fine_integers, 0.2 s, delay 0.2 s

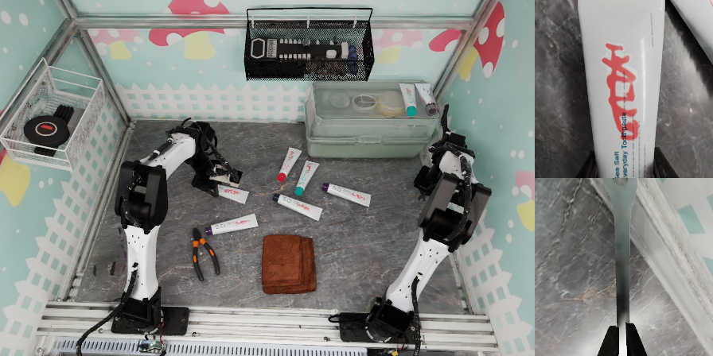R 412 -515 50, 16 -11 -98, -57 -82 0, 8. L 402 170 52, -8 -25 -96, -97 24 2, 33. Camera -167 -17 970, 56 2 -83, 3 -100 0
41238,-51468,5011,29290,-9119,2887,800,40169,16953,5167,17988,-22897,2235,3254

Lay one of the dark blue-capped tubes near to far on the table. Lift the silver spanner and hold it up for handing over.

41230,-50871,6031,29284,-8811,3186,0,40387,16924,5680,18802,-22384,2061,2026
